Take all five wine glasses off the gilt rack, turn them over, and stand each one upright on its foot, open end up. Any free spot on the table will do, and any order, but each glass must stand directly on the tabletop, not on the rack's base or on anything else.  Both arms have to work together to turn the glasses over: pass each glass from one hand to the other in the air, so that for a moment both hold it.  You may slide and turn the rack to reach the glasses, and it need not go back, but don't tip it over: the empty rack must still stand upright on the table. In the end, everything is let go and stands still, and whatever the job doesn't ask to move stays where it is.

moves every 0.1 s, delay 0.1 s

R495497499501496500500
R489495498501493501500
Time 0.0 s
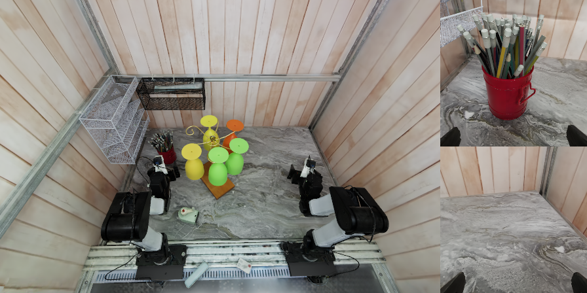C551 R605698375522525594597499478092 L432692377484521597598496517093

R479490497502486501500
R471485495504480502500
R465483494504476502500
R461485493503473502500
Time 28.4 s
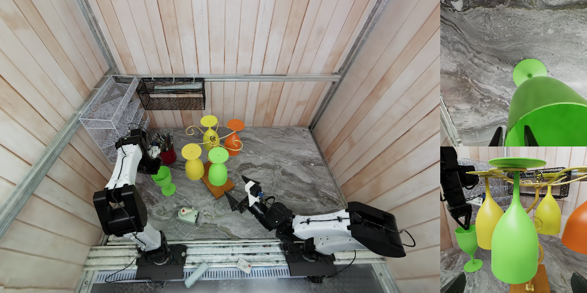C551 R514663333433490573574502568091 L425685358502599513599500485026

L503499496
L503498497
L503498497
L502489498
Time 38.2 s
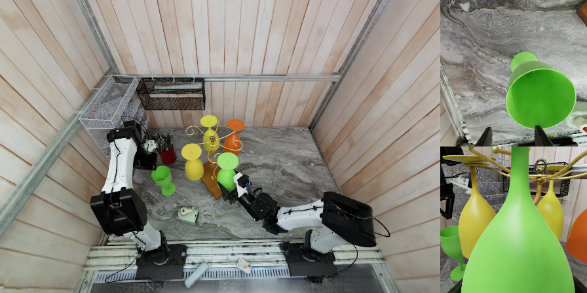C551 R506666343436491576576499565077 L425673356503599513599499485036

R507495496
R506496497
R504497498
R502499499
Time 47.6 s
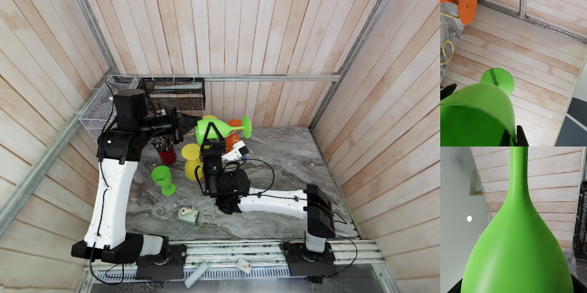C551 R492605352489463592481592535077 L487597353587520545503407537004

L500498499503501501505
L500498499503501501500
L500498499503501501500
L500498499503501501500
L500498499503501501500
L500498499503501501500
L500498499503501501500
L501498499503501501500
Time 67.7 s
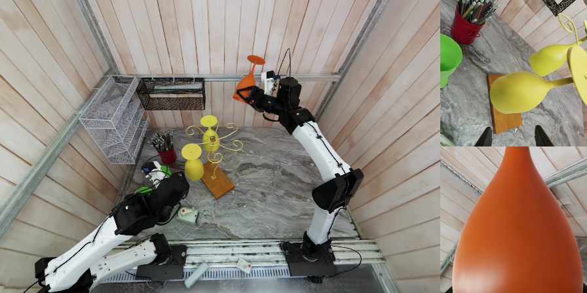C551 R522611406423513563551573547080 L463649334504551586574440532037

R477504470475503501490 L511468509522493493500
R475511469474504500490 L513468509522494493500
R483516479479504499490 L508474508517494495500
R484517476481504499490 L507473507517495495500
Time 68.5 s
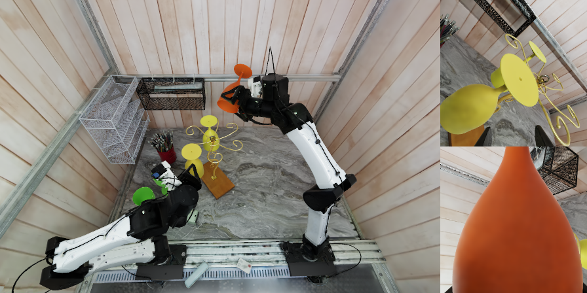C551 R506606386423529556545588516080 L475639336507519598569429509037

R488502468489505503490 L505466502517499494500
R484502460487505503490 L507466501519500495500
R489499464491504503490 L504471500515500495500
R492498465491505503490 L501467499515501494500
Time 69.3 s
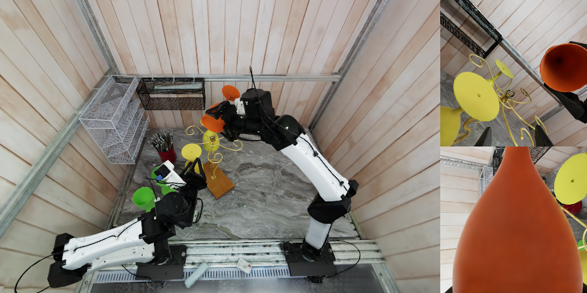C551 R493611365422537551540592494080 L479629337510492599567427487037

R495500474495506506490 L501474498511505496500
R493500472495505506490 L501479499510504497500
R494497473496504506490 L500483500509504498500
R498494481498504505490 L500485499508504498500
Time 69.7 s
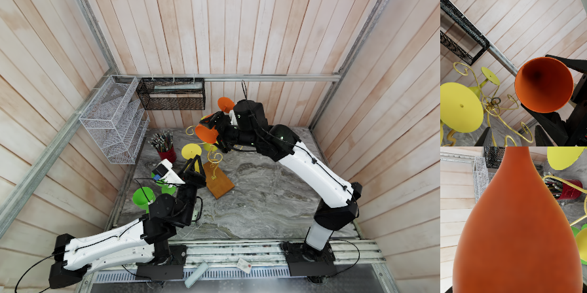C551 R488615357422539549536592485080 L480624337513484598564426479037

R501494485499504504490 L499486499506503498500
R502495487500503504490 L500489499504502499500
R503496487500503503490 L499491499503502499500
R503495487500502503490 L499491499503502499500
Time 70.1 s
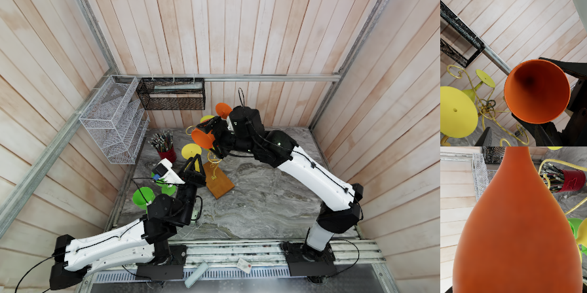C551 R486616353422538549533592481080 L480623337514481597563427476037

R503494487501502503490 L499491499503502499500
R503494487501502502490 L499492500503501499500
R503495487501502502490 L499494500
R504494489 L499495500
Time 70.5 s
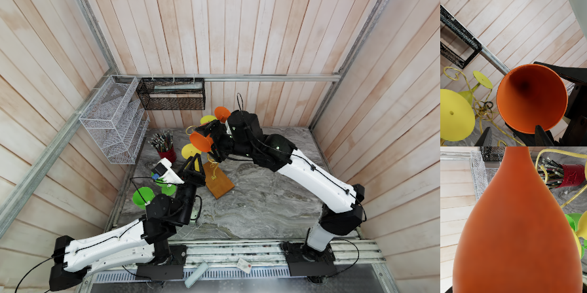C551 R484617350422538549531593478080 L480621337515479596563427474037

R506494492 L499497499
R507493494
R507493495
R507493494
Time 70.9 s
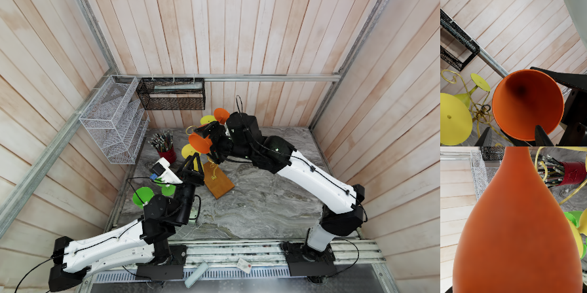C551 R484617350422537550530593477080 L479620336516477596562426473037

R507494494
R506494495
R504495497
hold
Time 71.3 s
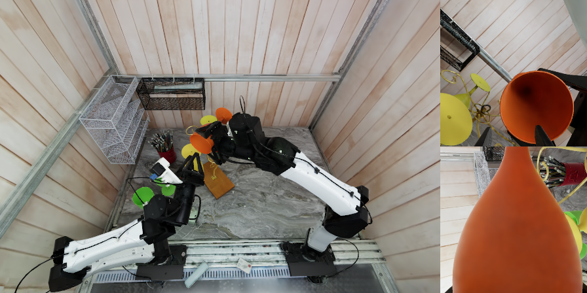C551 R485615348422536551529593479080 L479620336515477596562426473037

R499503500
R499504501
R499504500
R499503500
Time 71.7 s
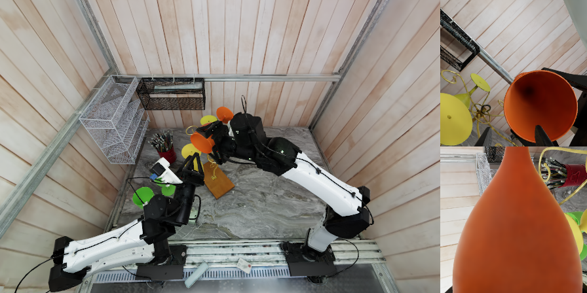C551 R486615348422535551529593479080 L479620336515477596562426473037

hold
hold
hold
L497503509500501499500
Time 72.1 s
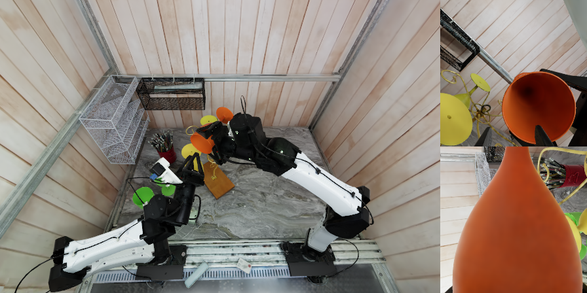C551 R486615348422536551529593479080 L479620336515477596562426473037

L495505516501503499500
L497505515501504499500
L505504512501507500500
L512503511500507500500
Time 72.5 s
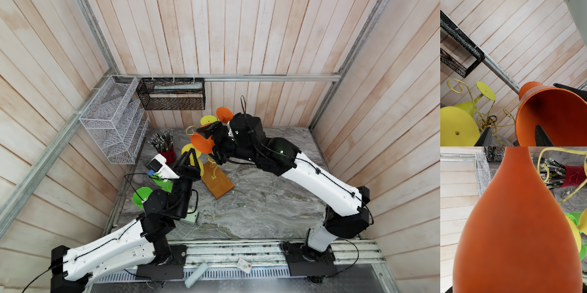C551 R486615348422536551529593480080 L476620341512476596562426473037

L511502512500506500500
L510501512499505500500
L508499508500505500500
L506497506500504499500
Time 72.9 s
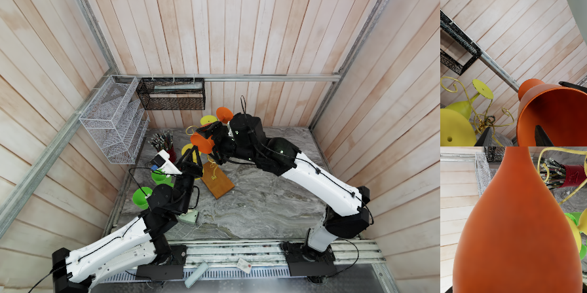C551 R486615348422536551529593480080 L478621344516476596562426472037

L505497507500503499500
L505497508
L505498508
L504499505
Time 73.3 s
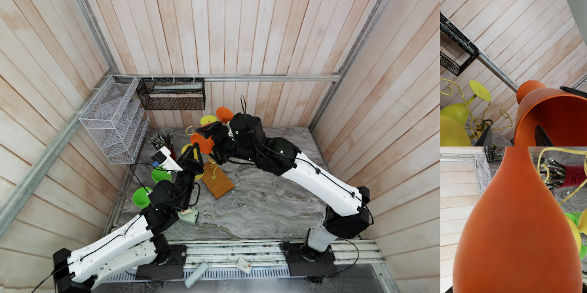C551 R486615348422536551529593480080 L479620347516476596561426471037

L503499502
L501498501500502499495
L500498500500502499495
L500498500500502499490
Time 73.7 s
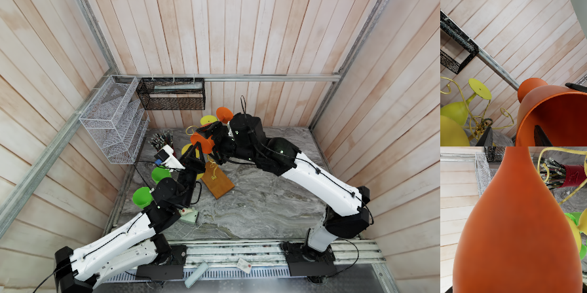C551 R486615348422536551529593480080 L480621348517477596562427472034

L500498500500502499490
L500498499501501499490
L500498499501501499490
L500499499500501499490
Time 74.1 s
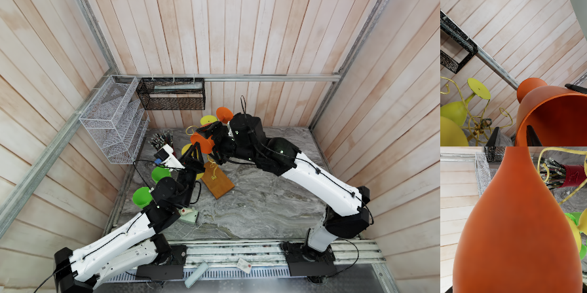C551 R486615348422536551529593480080 L480621348518477596561427471020

L500499500500500499491
L499499500500500499493
L500500500500500500495
L499502501500499500495
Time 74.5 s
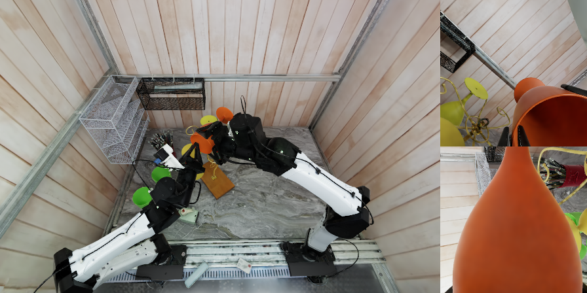C551 R486615348422536551529593480080 L481620348520477595560426469006

L499502501500499500495
L499502501
L499502501
L499502501500499500505
L499502501
L499502501
L499502501
L499502501
L499502501
L499502501
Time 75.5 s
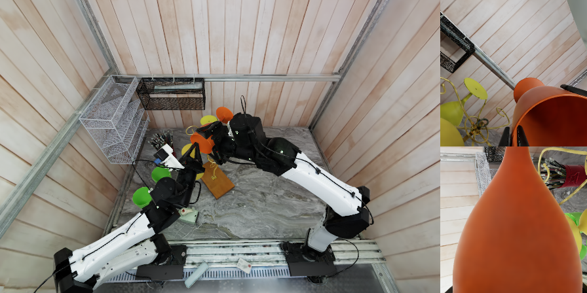C551 R486615348422536551529593480080 L481620348520476595560426469005

hold
hold
R500500500499500500514
R500500500499500500512
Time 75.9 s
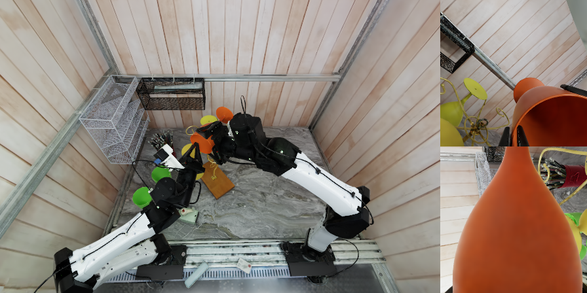C551 R486615348422536551530593480080 L481620348520476595560426469005

R500500500499500500509
L502499498
L502498498
L502498498
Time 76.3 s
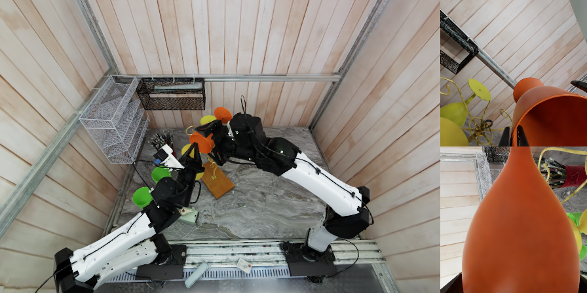C551 R486615348422536551529593480091 L480621349518477596561426471005

R509497495 L502498498
R518495489 L502498498
R529491481 L501498498
R539486474501501499500 L501498499
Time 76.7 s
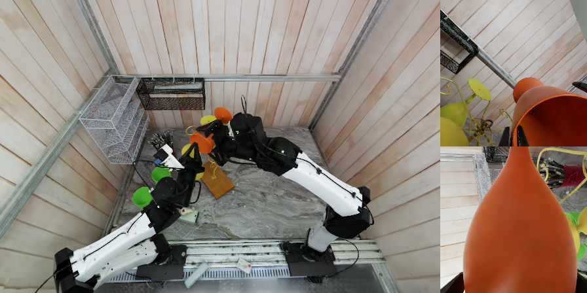C551 R487615347422536551530593479091 L480621349518477596561426471005

R542484471 L501498499
R532499475509502494500 L494497497500500501500
R521519482514505488500 L487497495499499501500
R509537490519507483500 L479497494498499501500
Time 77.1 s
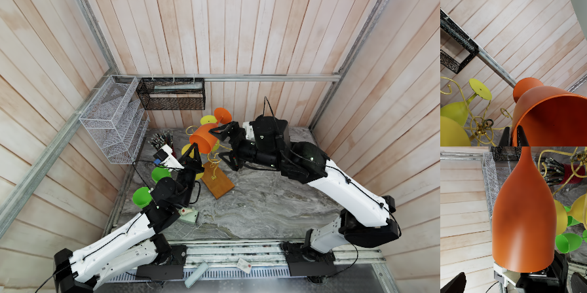C551 R498610338422534552530594483091 L479621348518477596561426471005

R501538498523508482500 L475498494497499502500
R500532504526509484500 L474500495496498502500
R501523506528509486500 L476501495496499502500
R502518506529509487500 L477500495496500502500
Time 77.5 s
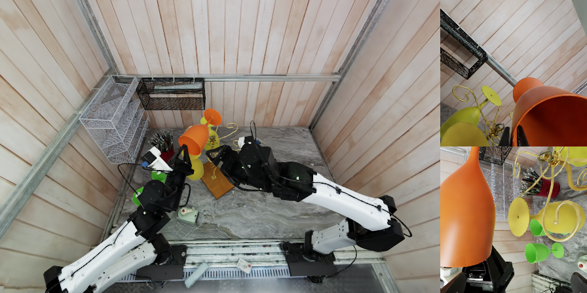C551 R496626334430540560548588497091 L470620345515479597563427474005

R502515506530509488500 L476500495496500502500
R501515506529509488500 L477500495495500502500
R501515506529510488500 L478501494494501502500
R500514506529510488500 L478502494494502502500
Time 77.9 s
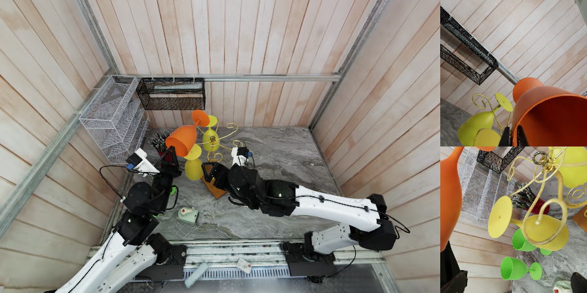C551 R493637334438534571561577516091 L460619343511482598565427479005

R498517506528509487500 L478502493494502502500
R496521507527509485500 L480502493494503502500
R495523507527509484500 L482502492494504502500
R495521506527509485500 L483502492494505502500
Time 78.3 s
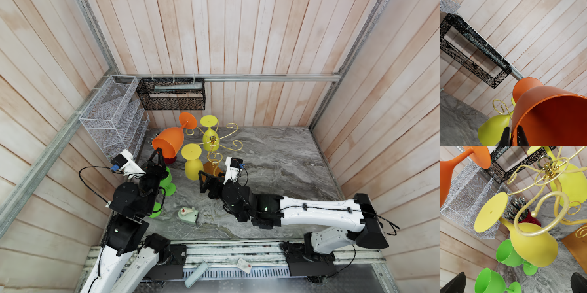C551 R491645334446522581572562531091 L449620341506487599569429487005

R495520504527509485500 L484501492494506502500
R495518504527509486500 L487501492494507502500
R496517503526508486500 L490500491494509501500
R497517503526508486500 L493501492493511502500
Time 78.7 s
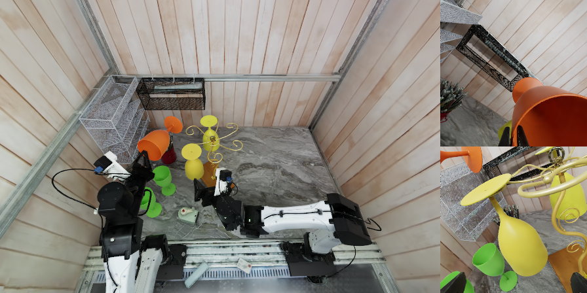C551 R487656335452510587582540540091 L438621339500494600571430496005

R498516502526508486500 L493501494492511502500
R498516501525508486500 L495503497491512503500
R498515500525508487500 L496505498491512504500
R501510499522506489500 L496505497491511505500
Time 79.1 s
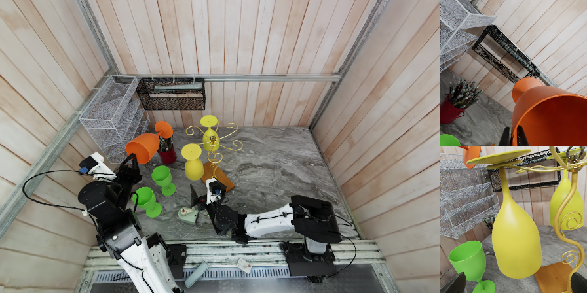C551 R483665336457496590589516543091 L429622337499503600572431503005

R503506499518506491500 L495505497491510506500
R506497498512504495500 L494504497491508506500
R507493498508503498500 L493506498491507506500
R506493498504502500500 L491508499490506506500
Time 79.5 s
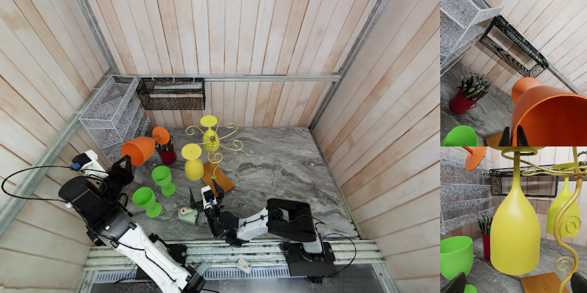C551 R482669337460485590591500540091 L425623336503513599575435507005

R504497498 L488510499489505506500
R503501498 L482513499485503508500
R502503499 L478516500482502510500
R501504499 L475518501479502512500
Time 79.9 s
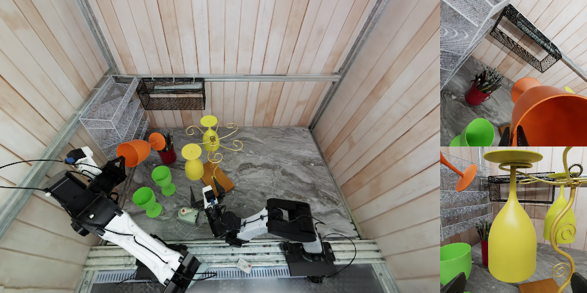C551 R483667337461482590592501539091 L419625337504526596580441512005

R501505499 L473522501476500513500
R501505499 L473524502474499513500
R501505499 L474525503473498514500
R501504500 L474525503473498514500
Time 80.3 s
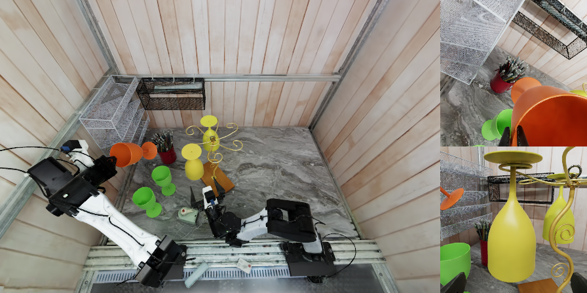C551 R483667336462482591592500539091 L410630339502547588586454523005

R500503500 L472524503474496514500
L470529504473495514500
L471533506473494514500
L474539506474494512500
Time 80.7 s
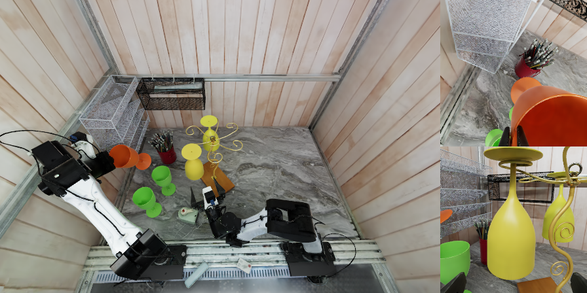C551 R483667336462482591592499539091 L403637343494568574591472532005

L475542505475494511500
L478536503480494509500
L481541503482495507500
L484545504484496505500
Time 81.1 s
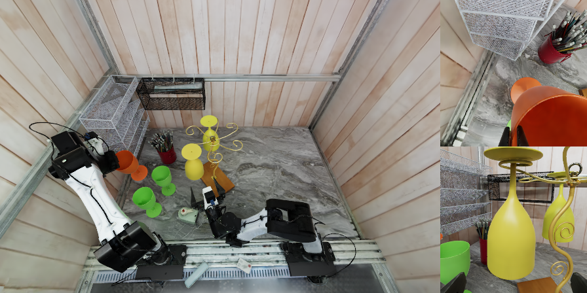C551 R483667336462482591592499539091 L399648345487582556592489538005

L486548506485496504500
L487536506489496503500
L487535506492496502500
L487537506493496501500
